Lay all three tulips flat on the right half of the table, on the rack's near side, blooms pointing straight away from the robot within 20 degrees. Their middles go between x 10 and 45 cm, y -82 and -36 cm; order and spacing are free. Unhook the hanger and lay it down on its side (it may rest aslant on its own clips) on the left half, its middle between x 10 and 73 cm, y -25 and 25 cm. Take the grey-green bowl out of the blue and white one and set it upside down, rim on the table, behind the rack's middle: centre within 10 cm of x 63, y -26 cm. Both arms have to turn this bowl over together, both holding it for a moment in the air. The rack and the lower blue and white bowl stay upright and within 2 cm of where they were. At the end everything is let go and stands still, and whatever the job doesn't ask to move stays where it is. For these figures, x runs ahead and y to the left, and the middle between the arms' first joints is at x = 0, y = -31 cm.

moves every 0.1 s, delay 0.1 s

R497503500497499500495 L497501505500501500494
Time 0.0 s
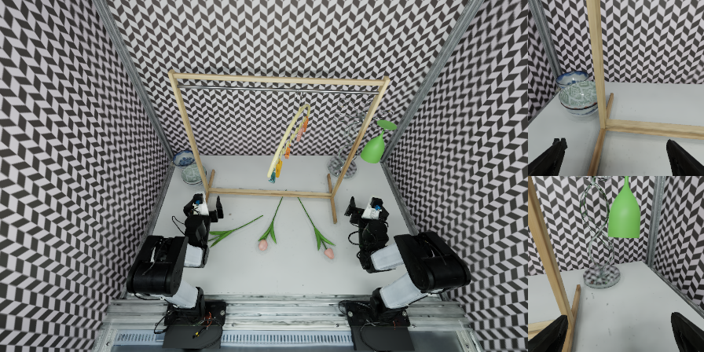C552 R599689368525505597597500475094 L441690373494511599600500506095

R494507501495498500495 L495501509500502500494
R487514501488495500481 L488502521499504500476
R480519501483492500484 L484499531501506500479
R475522498479490500476 L483499536501509500468
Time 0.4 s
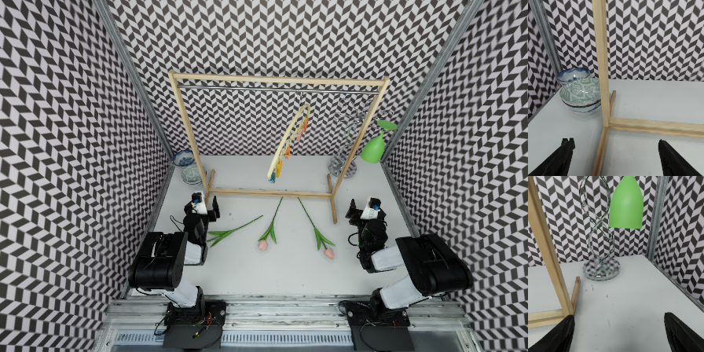C552 R597692367523514596597497477074 L436692377494513599600500506069

R473528496476489499484 L487502535500511500479
R472534490472489499491 L494500526500510501487
R473537486470489499500 L499499518500509501500
R474533481470489499500 L503500509500507501500
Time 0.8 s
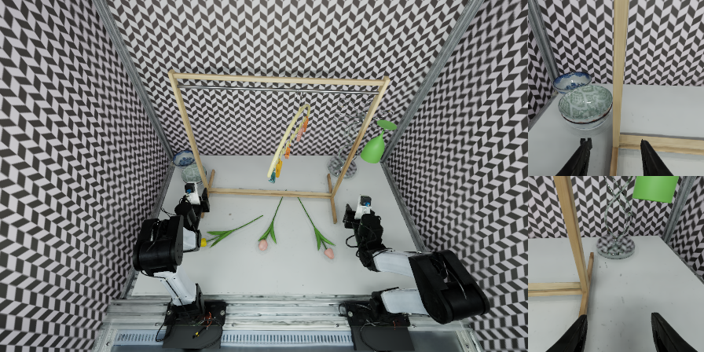C552 R589699366513536593599492489058 L432692386500513599600498500047

R476531477470489499500 L502500505500505501500
R477528472469490499500 L501500503500503501500
R478526469469490498500 L500499503501502502500
R480521466469490498500 L499498503
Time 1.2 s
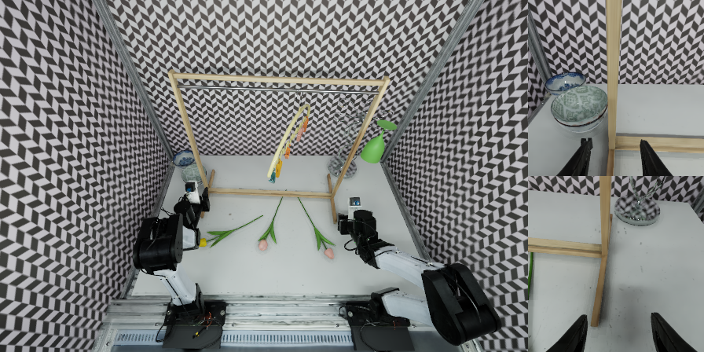C552 R582706359504560580599490503058 L432693387503514599600498497047

R482519463470491498500 L499498503
R484514461470491498500 L499496503
R484511460470491498500 L500496503
R485506461470492497500 L500498502
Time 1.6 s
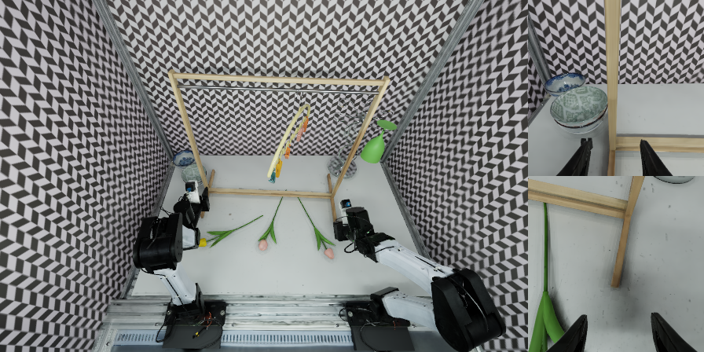C552 R577710350498579561598490515058 L432693387504513599600499496047

R484503461469492497500
R484503462468493496500
R486502463468494496500 L500498500
R492502470476496497500 L500497500
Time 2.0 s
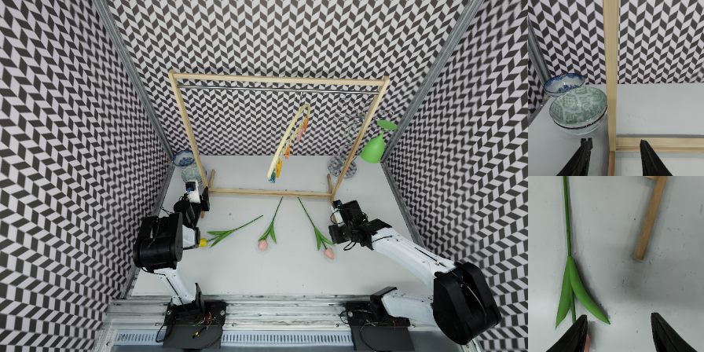C552 R571709343497593537596493526058 L432693388504514599600499496047

R492501475477496497500 L500497500
R490501478479496497500 L500498500
R487499484480496497500 L500498500
R490497486485498498500
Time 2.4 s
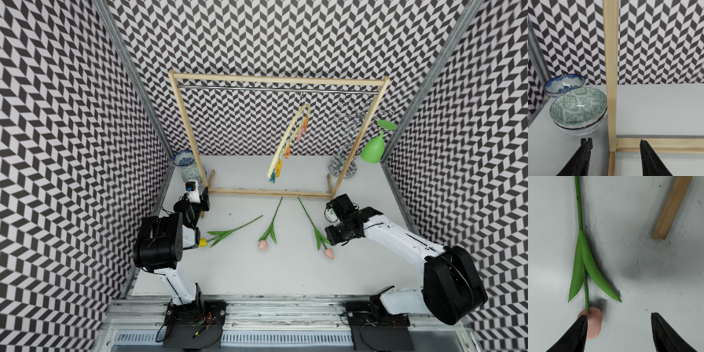C552 R568710339499598519595495531058 L432693388504513599600499496047

R493498487487499498500
R494499489488499498500
R492499492488498498500
R491499493488498498500
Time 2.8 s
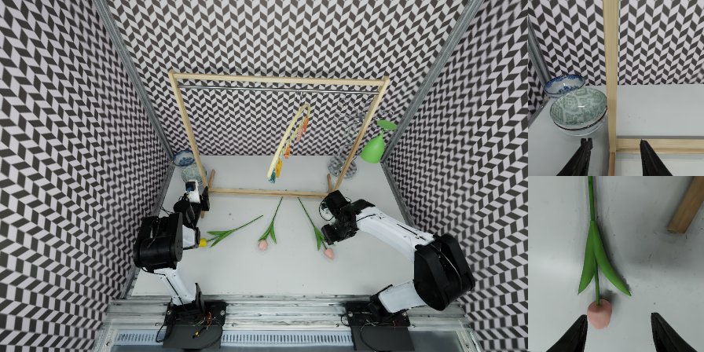C552 R566710338500600509595497532058 L432693388504513599600499496047

R492498493490498499500
R494498492491499499500
R496498491493499499500
R497498493494499499500
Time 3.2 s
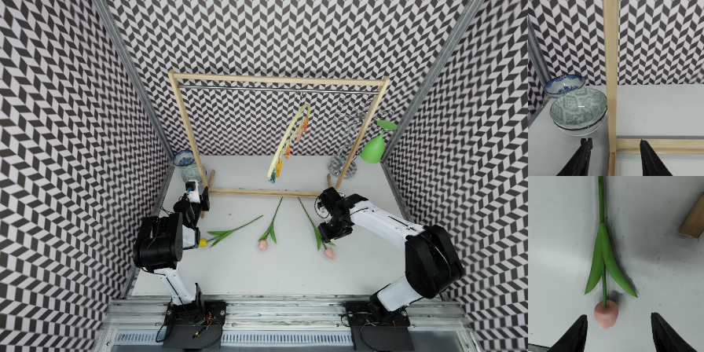C552 R563710338500600503594498534058 L432693388504513599600499496047

R498498493495500499500
R499498494496500499500
R499498494496500499500
R499497495497500499500
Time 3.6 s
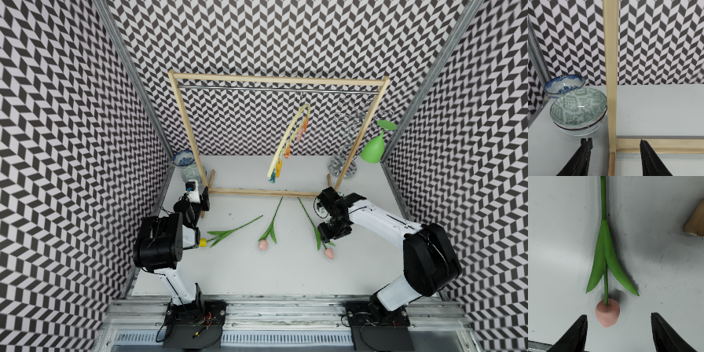C552 R563710338501600502594499534058 L432693388504513599600499496047

R499498495
R500499496
R500500497
hold
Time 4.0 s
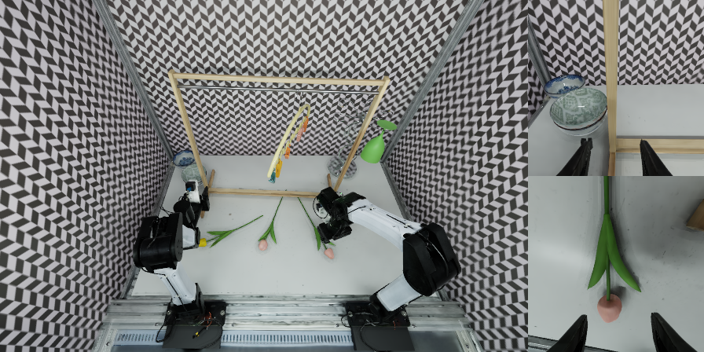C552 R563710336502600499594499534058 L432693388504513599600499496047

hold
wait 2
L500500505
L499500510
L498502523
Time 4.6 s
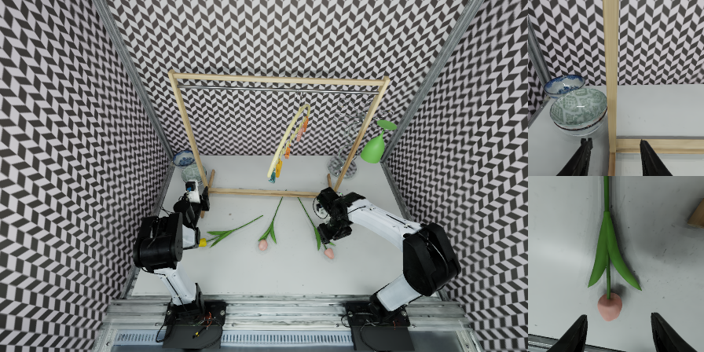C552 R563710336502600499594499534058 L432692388504512599600500496047

L498507532
L499515535496501499495
L500519532495500499495
L501519524494500499495
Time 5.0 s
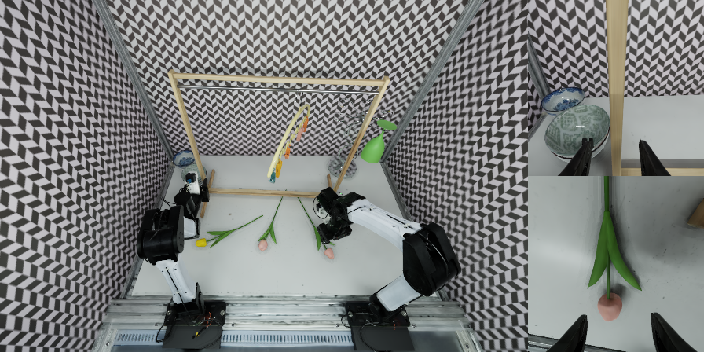C552 R563710336502600499594499534058 L431690399504508600600501496043

L502519518494500499495
L501518510494500499495
R500500500 L500518505494500499495
R500504493500501501500 L500517502495500499495
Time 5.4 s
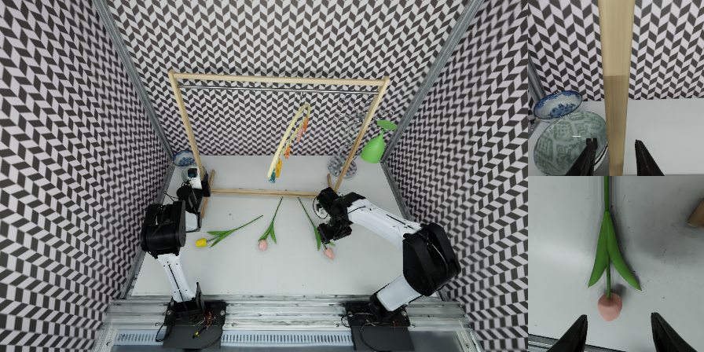C552 R563710336502600499594499534058 L431690403505509600600501495037

R501508486500502501500 L500517501495500499495
R502517476500504500500 L500516501495500499495
R503521471500505500500 L500516501495500499495
R502515479501504501500 L500513501496500499495
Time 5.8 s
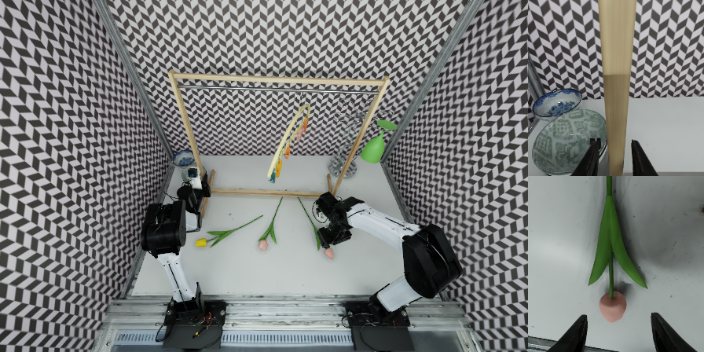C552 R563714330503600497595498533058 L431693404505511599600500495030

R501515489502504502500 L500508501497500499495
R501516495503503502500 L500503501499500499495
R501516495503502502500 L500500501500500499495
R501513496 L500499500500500500495
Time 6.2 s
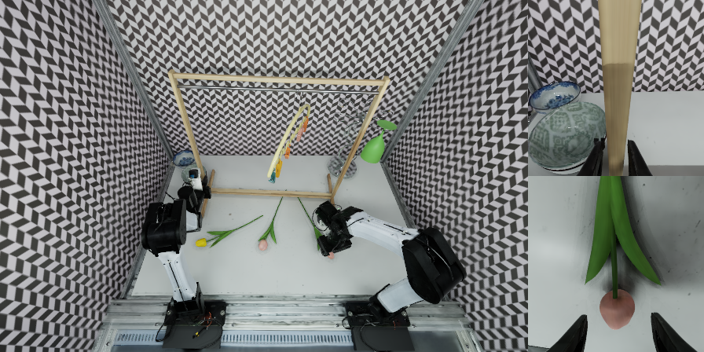C552 R564719327502600498595499530058 L431695404505514599600499495023

R500510498 L500500500500500500495
R500507499 L500500500500500500495
R501505497 L500499500501500500495
R502504496 L500499500501500500495
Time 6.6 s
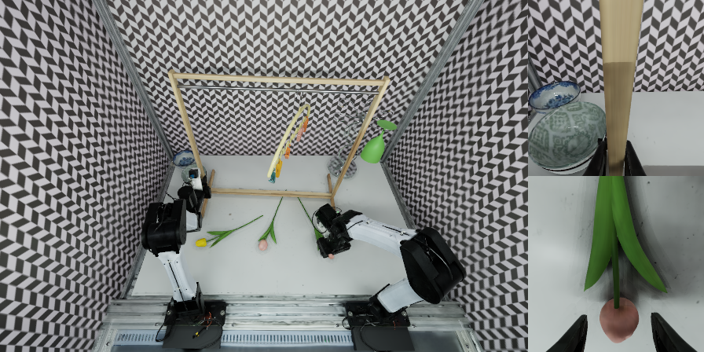C552 R563721328501600501596499530058 L432695404505514599600499495016

R503504495 L500498500501500500495
R503504494498500499495 L500495500501500500495
R504504494498500499495 L500491500501500500495
R503503494498500499495 L500491500501500500495
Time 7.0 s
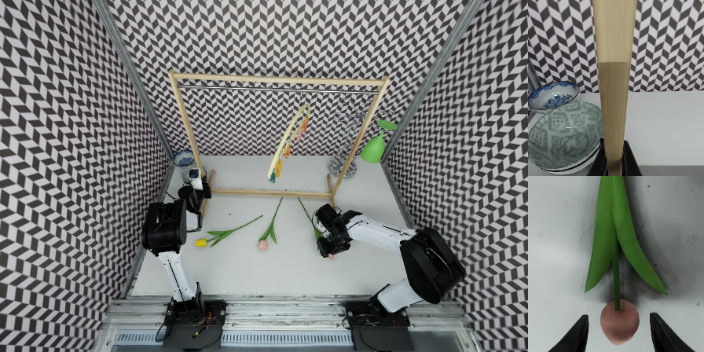C552 R563721328500600501596499530053 L432695404505514599600499495013

R503503495499500499495 L500488500500500500495
R501501498499500500495 L500485500501500500508
R501500499500500500495 L500483500
R500499501500500500495 L500483499
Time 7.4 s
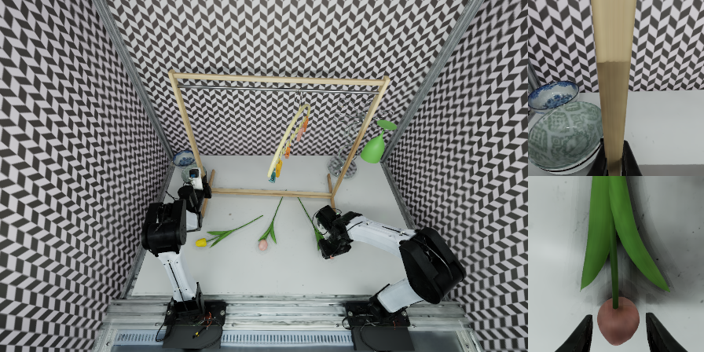C552 R564722326501600499596499530047 L432695404505515599600499495013

R500499501500500500495 L500482499
R500499501500500500495 L500482500
R500499501500500500495 L499482500
R500499501500500500495 L499482500503499500500
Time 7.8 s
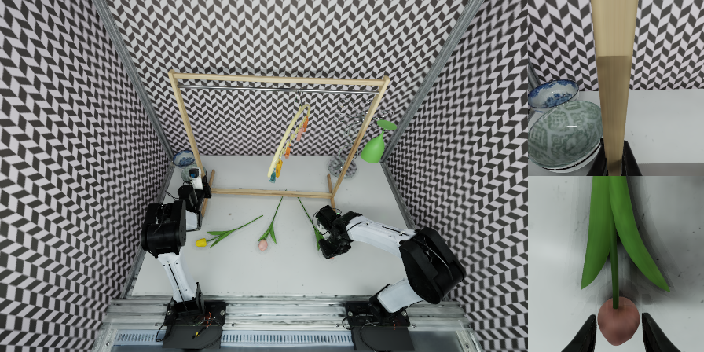C552 R564722326501600499596499530039 L432695404505516599600499495013

R500499501500500500495 L499482500503499500500
R500499501500500500495 L499482500503499500500
R500499501500500500495 L498482501505499500500
R500499501500500500495 L498483501505499500500
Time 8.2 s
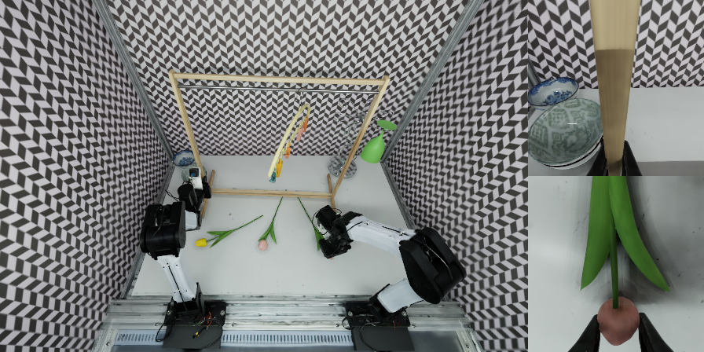C552 R564722326501600499596499530033 L432695403505519598600499495013

R500499501500500500495 L499484502506499500500
R500499500500500500495 L499486502505500500500
R500499501500500500495 L499487502505500500500
R500499500500500500508 L499487502505500500500
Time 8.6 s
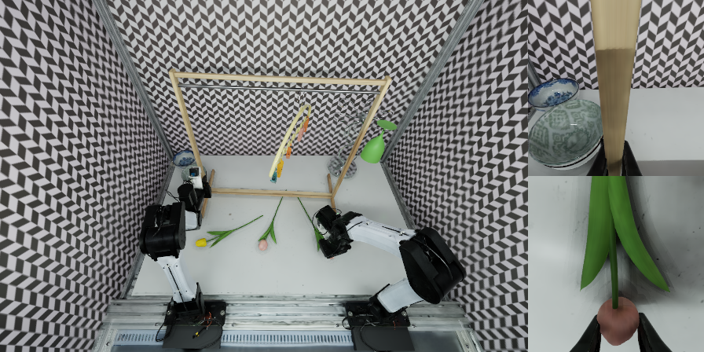C552 R564722326501600499596499530032 L432694403505519598600499495013

L500487502505500500500
L500487502505500500500
L500488502505500500500
L500489502505500499500
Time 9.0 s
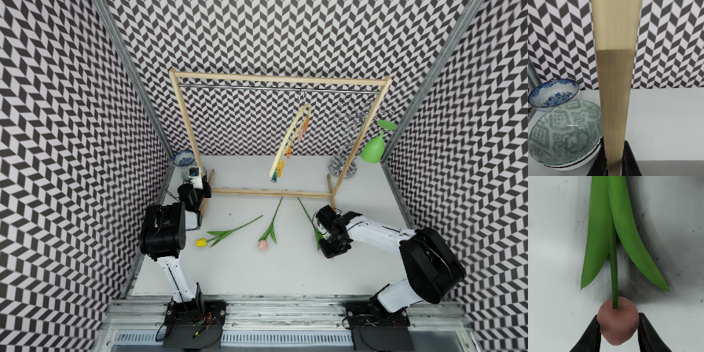C552 R564722326501600499596499530032 L432694403505518598600500495013

L500489502504500499500
L500491501504500499500
L500494501
L500496501
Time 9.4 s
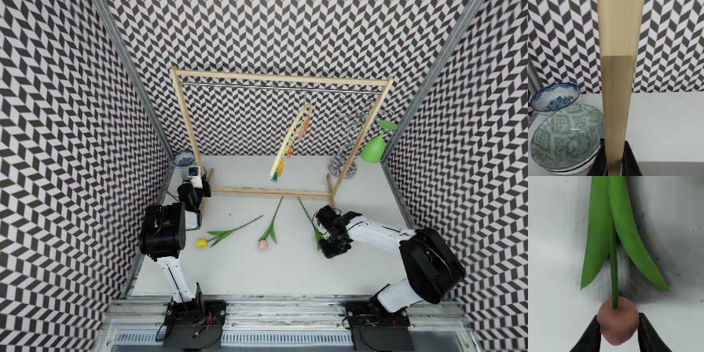C552 R564722326501600499596499530032 L432691404504515599600499496014

hold
hold
hold
hold
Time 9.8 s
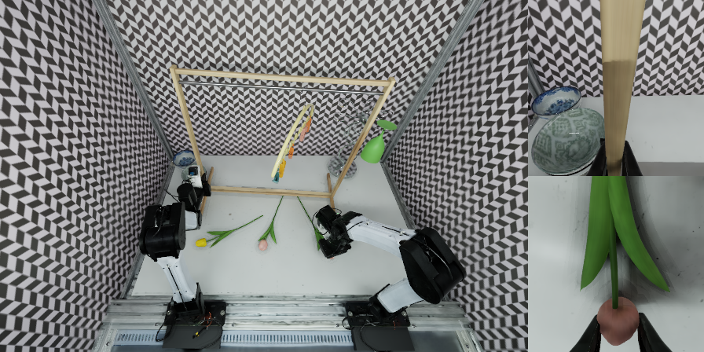C552 R564722326501600499596499530032 L432690404504513599600500496014

L500502500
L500502500
hold
R501498496499500500500
R502495492497500499500
R506492481494500498500
R509490471491500497500
R511496463492500497500
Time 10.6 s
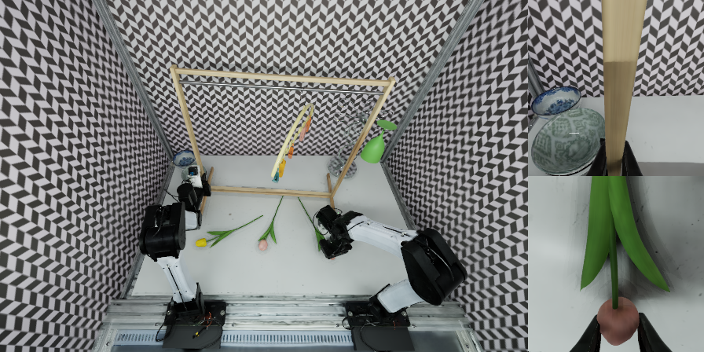C552 R565720324502600496596499530032 L432690404504513599600499496014

R512503459493500498500
R513509462494500498500 L500502500
R511510469495501498500 L500503500
R507508480496501498522 L500507500
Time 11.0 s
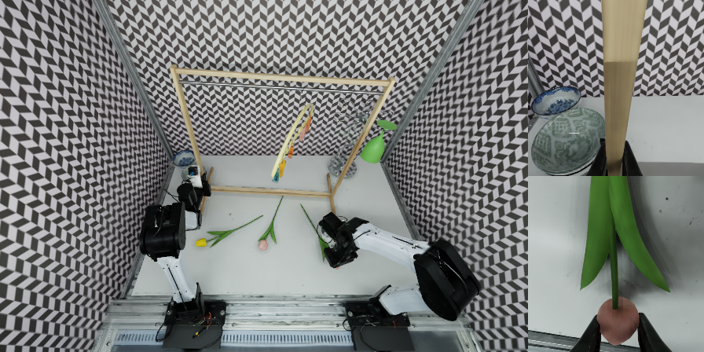C552 R567720315503600492595500530032 L432690404504513599600499496014

R505506486497501498522 L500510500
R503504491498501499512 L500514500
R503502493 L500519500
R502494495501500500500 L500520500
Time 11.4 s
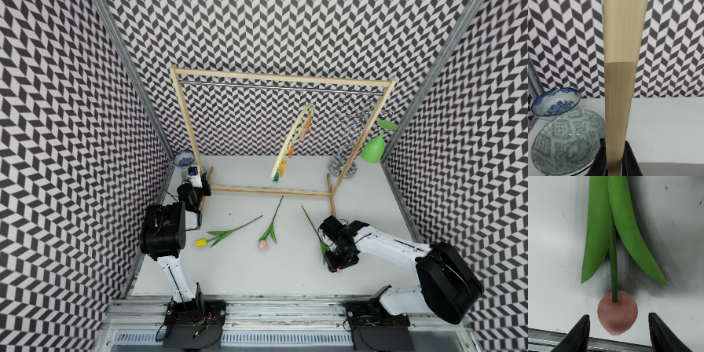C552 R567721313503600492595499530053 L432691404504512599600498496014

R501485497503500501500 L500519499497500501500
R499477504505500501500 L500516498497500502532
R497472510505500501500 L500514498497501502532
R493479523502500499495 L500523492494501503519
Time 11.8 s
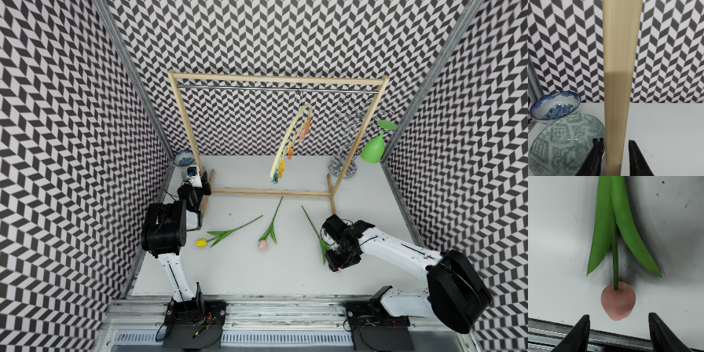C552 R566714315500600497595501530053 L432685406504501600600496496044

R491487530497500497495 L501540485486501504500
R492496533494500496495 L501549481483501504500
R493501535493500496500 L501551469481501504500
R493501535492499496500 L501551460480501505500
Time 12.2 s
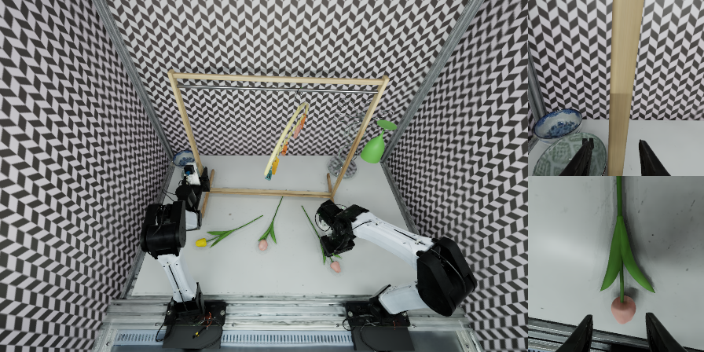C552 R562710326501600494596501528047 L431681403504496600600496496045

R491501535492498496500 L500550455480501505500
R490501535491498496500 L501549465481501505500
R493502530491498496500 L502552477481502505500
R496502525491498496500 L504556485480502505500
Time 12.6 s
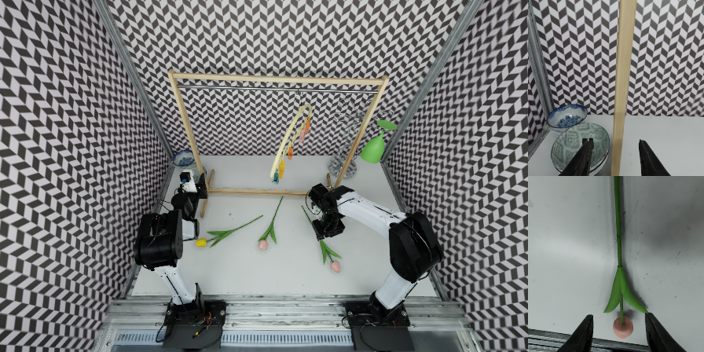C552 R557710341504599489596500529047 L430678394503495600600496497045

R498503517491499496500 L504559486479502504500
R501504507492499497500 L503559487479502504500
R502504504493499497500 L503558488479502504500
R502504503493499497500 L503556489479501504500
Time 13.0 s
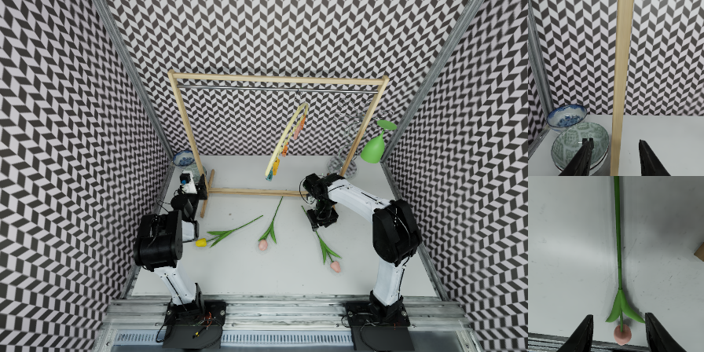C552 R555709347505599485596499529047 L430679393504495600600496496045

R501504506494499498500 L503557489479501504500
R501505505494499498500 L503557489479501504500
R502505503494499498500 L503553491480501504500
R502505503494499498500 L502545495483501504500
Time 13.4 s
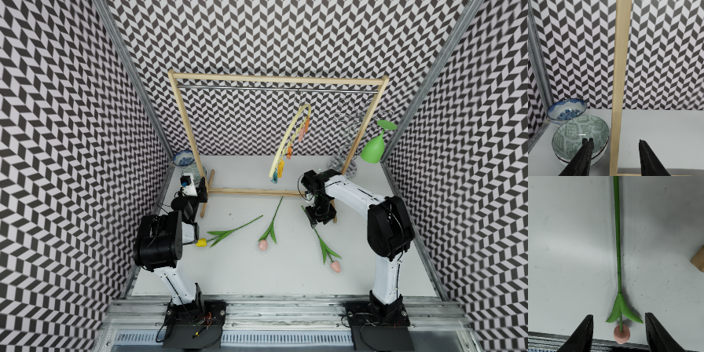C552 R554709351506598483596499529047 L431684391504501600600497496045

R502506501494500498500 L501536497486501503500
R502506500494500498500 L501530498488501502500
R502507500494500498500 L500525499490500500500
R503506499495500498500 L500519499492500499500
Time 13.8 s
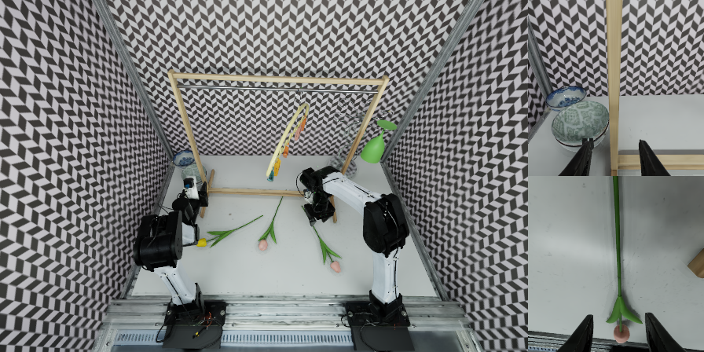C552 R553709353507598482596499530047 L431690390505509599600500495045

R503506498496500499500 L500511499496500499500
R504506496496499499500 L500504500
R504506496496499499500
R504506496496499499500 L499498500
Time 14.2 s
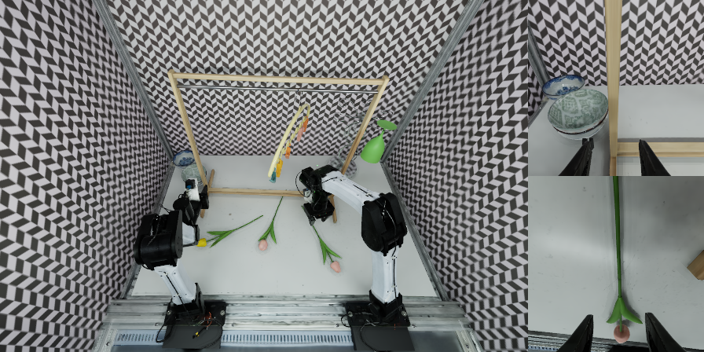C552 R553709353507598481595499530047 L431694390505514599600499495045

R504506496496500499500 L500497500
R503506497497500499500 L500497500
R502504497 L500497500
R501502498 L500497500
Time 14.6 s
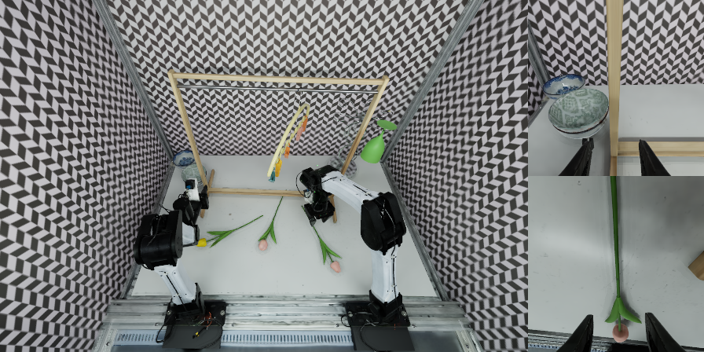C552 R554710353507597479595499530047 L431694390505514599600499495045

R500501498 L500497500
R500501498 L500497500
L500497500
L500497500
L500498500
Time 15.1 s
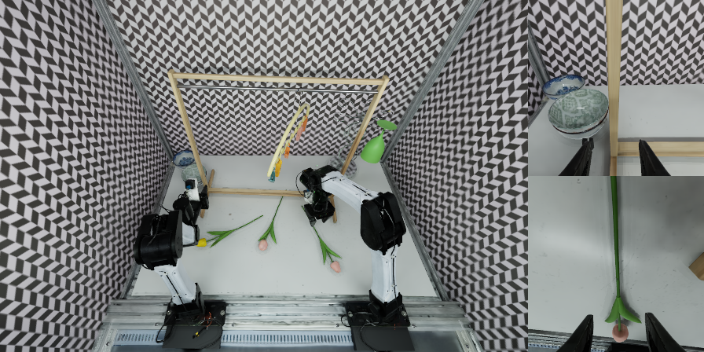C552 R554710353507597479595499530047 L431693390505514599600499495045

hold
hold
hold
hold
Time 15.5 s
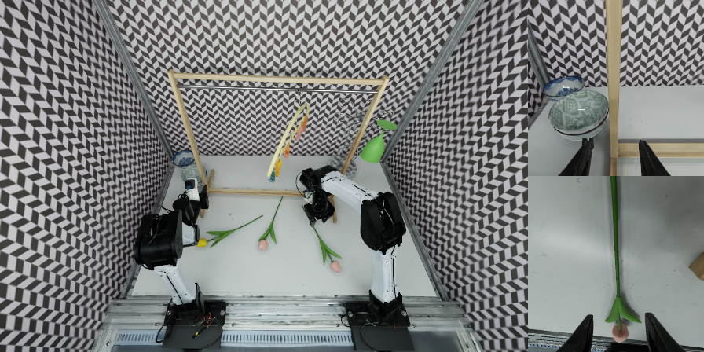C552 R554710353508597478595499530047 L431693390505513599600499495045

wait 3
R500505501
R500510502
R499520504
R497526506
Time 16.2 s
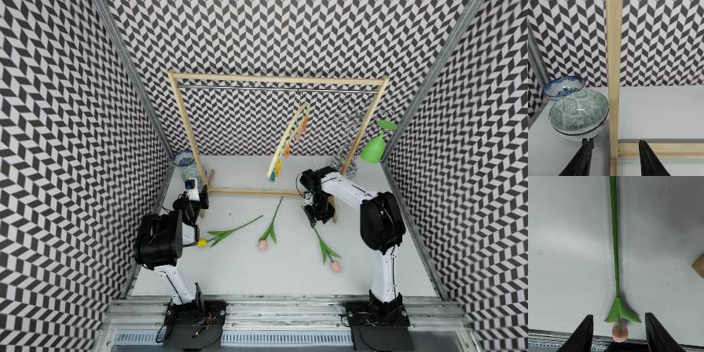C552 R554712352508597476595499530047 L431693390505513599600499495045

R496527508502499500500
R495523509
R496518510504499501500
R497514509504499501500
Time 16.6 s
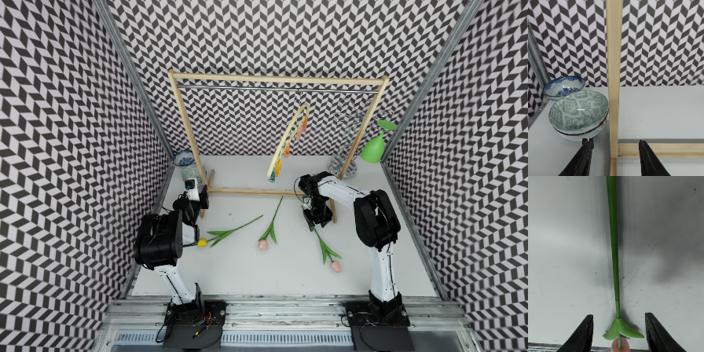C552 R554720352509596475595499530047 L431693390505513599600499495045

R498512508503499501500
R498510508503499501500
R498510507
R498510506
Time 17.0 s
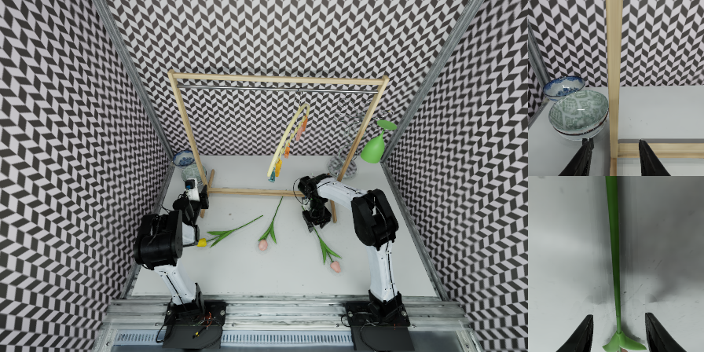C552 R554723353509597476595499530047 L431693390505513599600499495045

R498510506
R499508505
R499506505
R499504505
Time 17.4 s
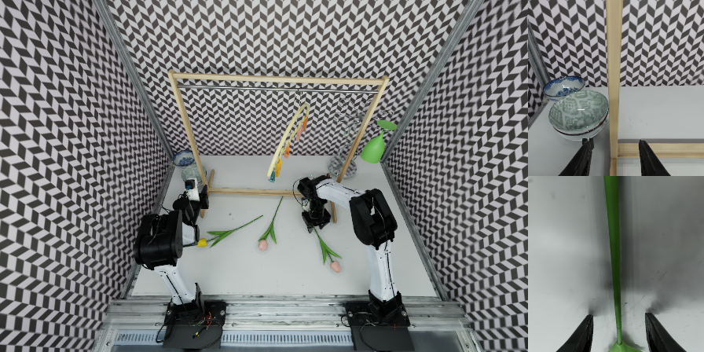C552 R554725353509597476595499530047 L431693390505513599600499495045

R499503505
R499503505
R499502504
R499502504501499500460
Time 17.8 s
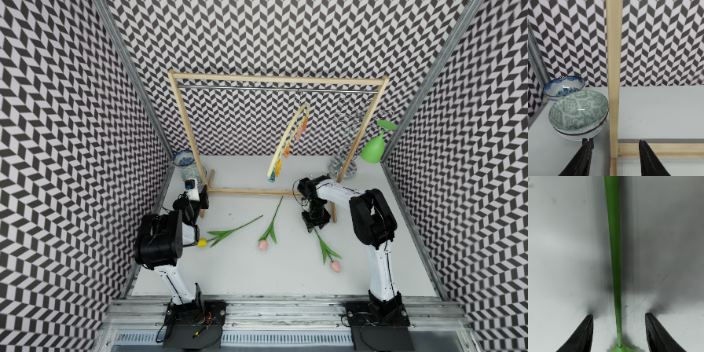C552 R554725353508597477595499530047 L431693390505513599600499495045

R499502503501500500460
R500501503501500500474
R500501503501500500495
R499501503
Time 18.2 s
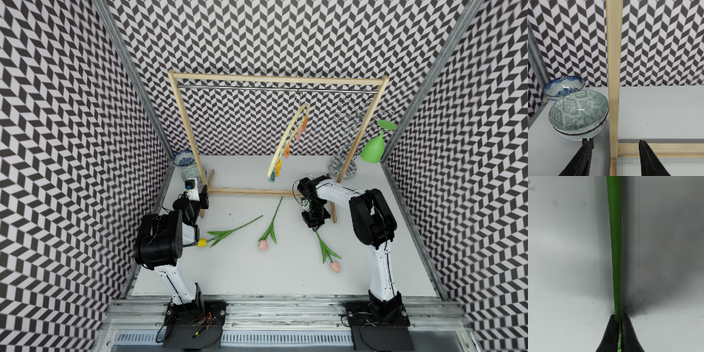C552 R554726353508597477595499531003 L431693390505513599600499495045

R499501502
R499501502
R499501502
R499501502
R499501502
R499501502
R499501502
R499501502
R499501502
R499501502
R499501502
R499501502
R499497502
R499494502
R498483501501497501498
R498473499501494501498
R498465494500487500498
R498459487500480500498
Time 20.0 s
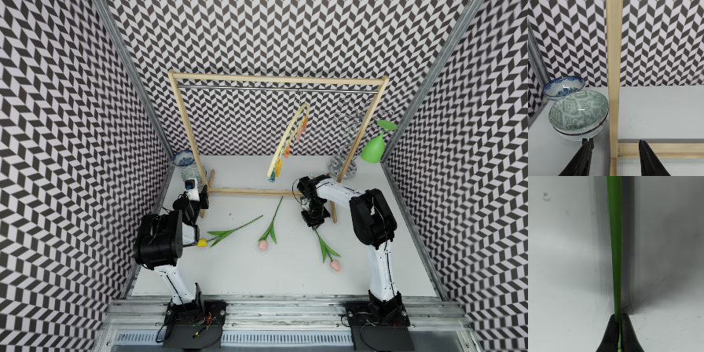C552 R553724355508597478594500534003 L431693390505513599600499495045

R498459482500474499498
R498459481501471499498
R501466481501470499498
R503474480500470499498
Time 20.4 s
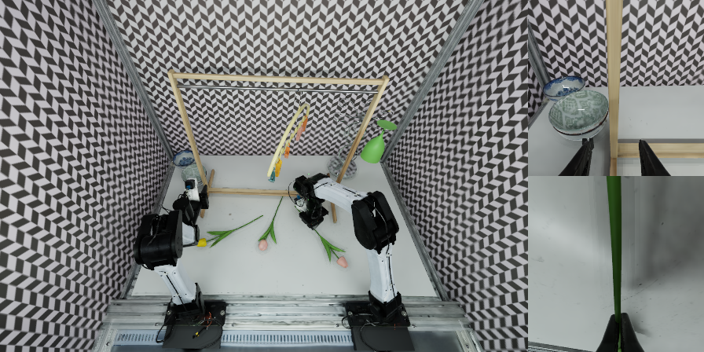C552 R550717351512598481582501557003 L431693390505513599600499495045

R505480478499470498498
R504483479499470498498
R503483481501469498498
R502483483502469499498
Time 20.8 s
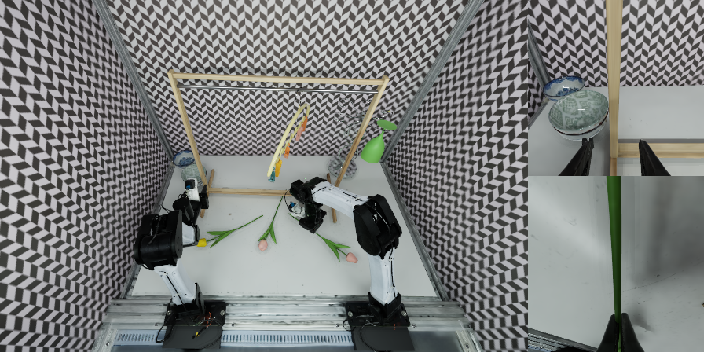C552 R550716345518597483562502578003 L431693390505513599600499495045

R501482484502469500498
R500483486502470500498
R500484486502470500498
R501485486502470500498
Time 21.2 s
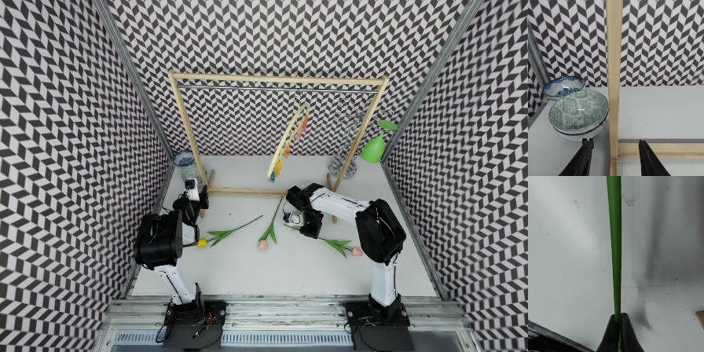C552 R549716341522597489537503593003 L431693390505513599600499495045

R501485485502469500498
R500485486503469501498
R499485487503469501498
R499485487503470501498
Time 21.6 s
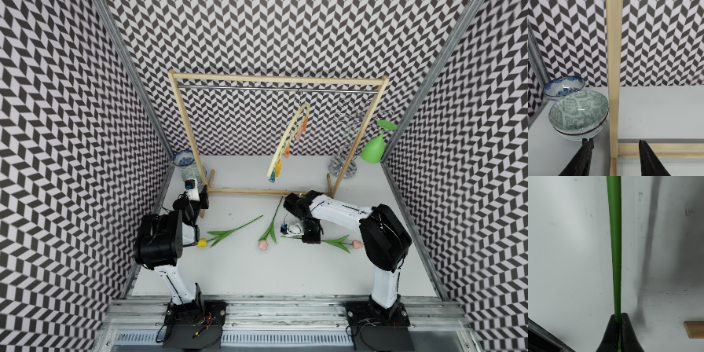C552 R548715337523597494512503599003 L431693390505513599600499495045

R499486487502470500498
R500486487502470500498
R500487486502469500498
R500487486502469500498
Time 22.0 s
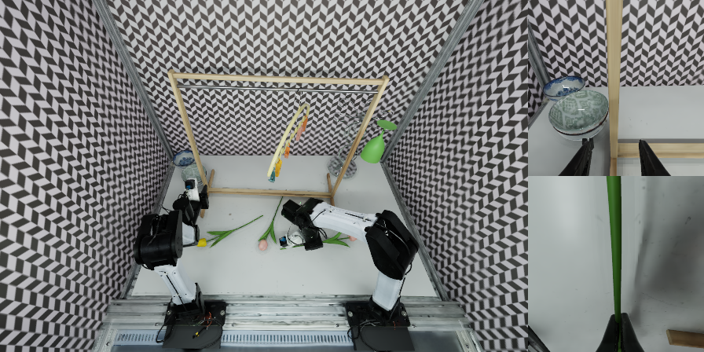C552 R547715332523597502479503598003 L431693390505513599600499495045

R499487486502469500498
R499487487502470500498
R499488487502470500498
R500488487502470500498
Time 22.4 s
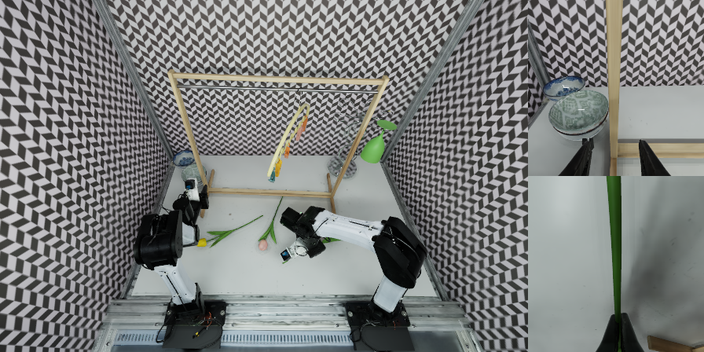C552 R545714328521598508451503587003 L431693390505513599600499495045

R500488486502470501498
R499489486502470501498
R499489486502470500498
R499489487502469500498
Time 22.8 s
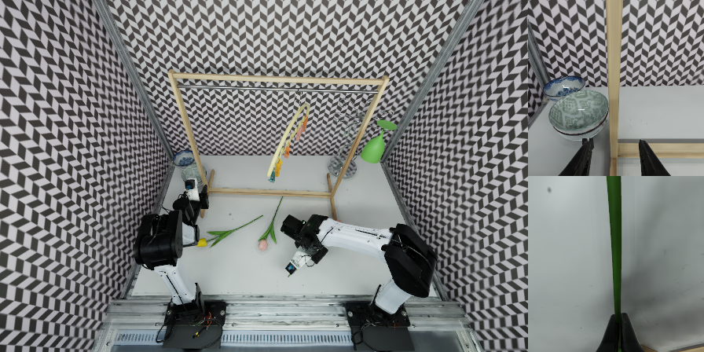C552 R544714324516598514428502569003 L431693390505513599600499495045

R499490487502469500498
R500491487502470500498
R499495486502470500498
R499499486502470500498
